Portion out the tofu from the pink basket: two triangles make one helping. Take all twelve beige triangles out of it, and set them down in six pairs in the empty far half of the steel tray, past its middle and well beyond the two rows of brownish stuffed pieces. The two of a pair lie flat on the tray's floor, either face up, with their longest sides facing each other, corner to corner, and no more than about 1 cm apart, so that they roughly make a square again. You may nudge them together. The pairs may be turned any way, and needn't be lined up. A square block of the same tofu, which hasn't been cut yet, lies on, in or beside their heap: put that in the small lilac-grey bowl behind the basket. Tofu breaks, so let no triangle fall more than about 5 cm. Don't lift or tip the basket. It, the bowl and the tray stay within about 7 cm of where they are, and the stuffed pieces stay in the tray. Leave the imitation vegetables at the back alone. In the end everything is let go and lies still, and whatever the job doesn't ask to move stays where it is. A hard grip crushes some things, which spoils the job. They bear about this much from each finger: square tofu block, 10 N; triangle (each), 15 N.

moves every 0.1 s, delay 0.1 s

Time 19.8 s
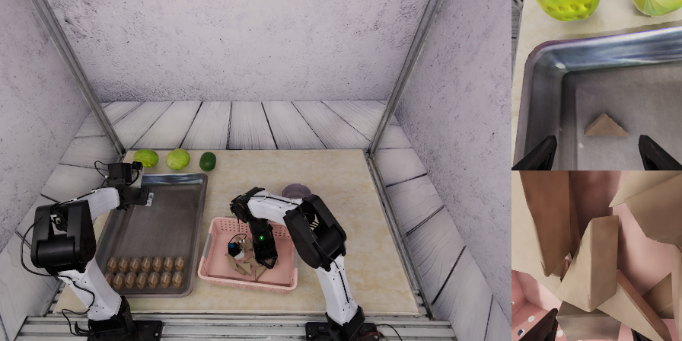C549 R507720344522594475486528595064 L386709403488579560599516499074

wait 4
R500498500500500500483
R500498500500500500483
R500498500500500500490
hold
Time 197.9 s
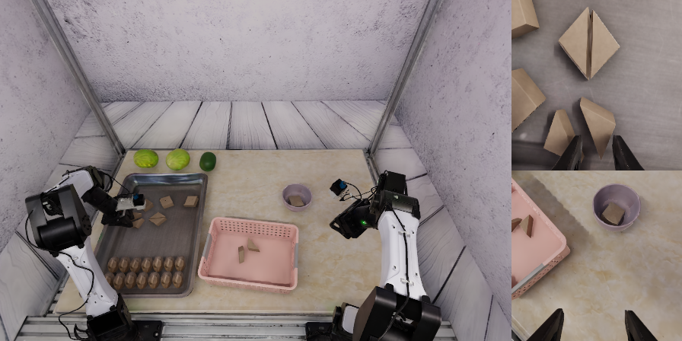C549 R557679357463582543577500564055 L382717377535594501519494402026

L500472502500496502500
L500473504500494504500
L500485507499484509500
L499492512500476516500
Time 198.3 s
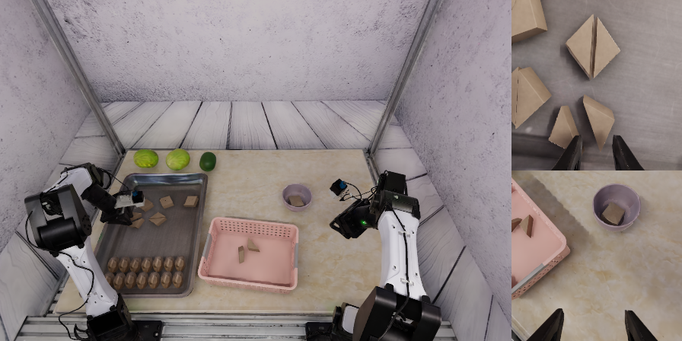C549 R557679357463582543577500564055 L382714377535594501523492403026

L497498514501475518540
L494502515502476518540
L489500514503482514540
L488497511504488510521
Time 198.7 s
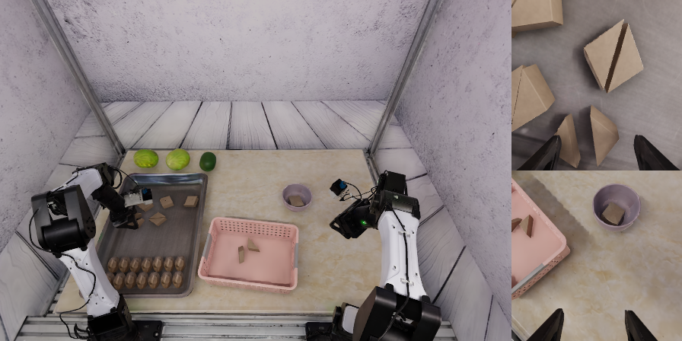C549 R557679357463582543577500564055 L386717379524597502542491410069

L487494510505493508512
L486495509505496508500
L489494505503497506500
L490493503503498506500
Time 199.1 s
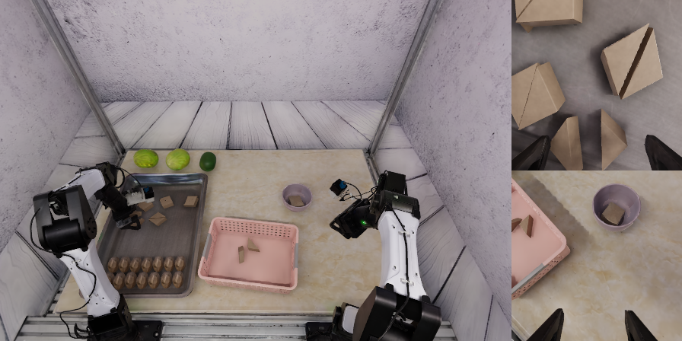C549 R557679357463582543577500564055 L385718381520598505548495413085

L491493502502499505500
L492492502503499505500
L493492502502499504500
L494493501502499503500
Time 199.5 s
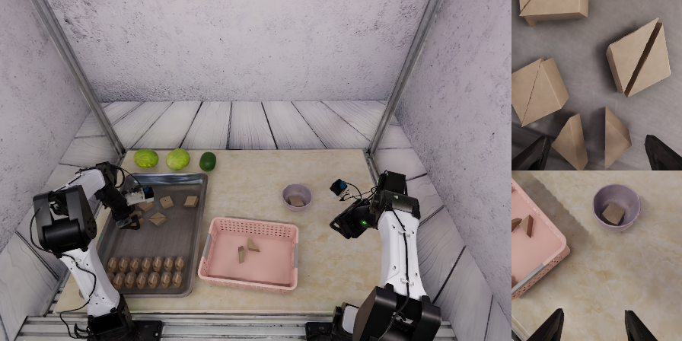C549 R557679357463582543577500564055 L384718381517598506549496413085

L497494502
L498495502
L500497502
L501498501
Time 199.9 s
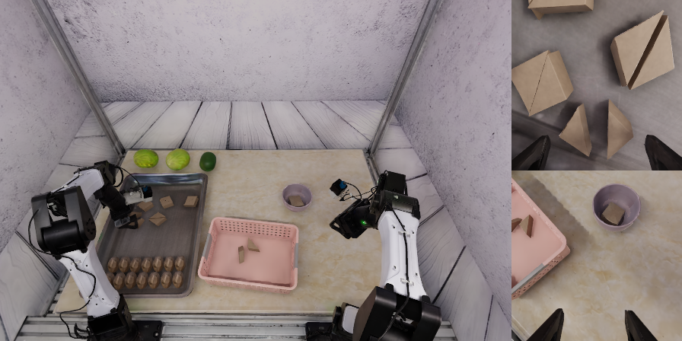C549 R557679357463582543577500564055 L383716381515599507550498413085

L501499501
L501499501
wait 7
L501501501
L500503501500498500500
L500506501500496500500
L499509500500494500500
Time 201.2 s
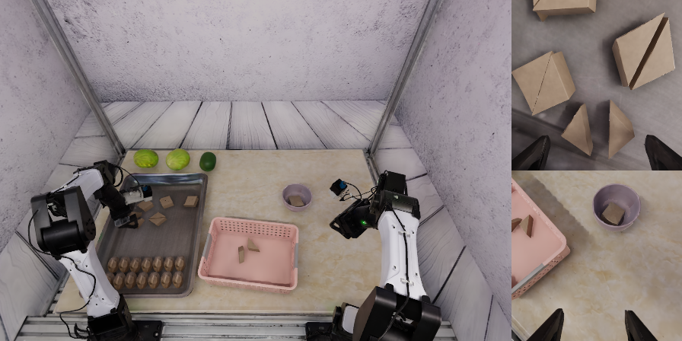C549 R557679357463582543577500564055 L382716382515599508550499414085

L500510499499495499500
L500511497499496499500
L500511498499497500500
L501512497
